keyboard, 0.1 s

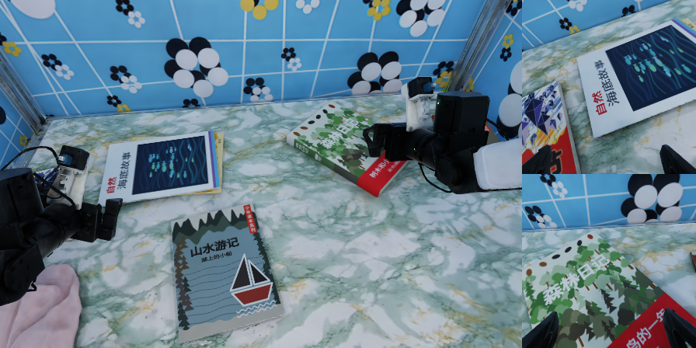R 252 452 497, -22 46 86, 98 13 18, 93. L -325 459 346, -2 53 85, 96 24 -13, 93. Camera 542, -2 76 65, 100 3 0

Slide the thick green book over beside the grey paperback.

R> a4 w7 k1 q2 j1 L> a1 w1 k1 e1 j2
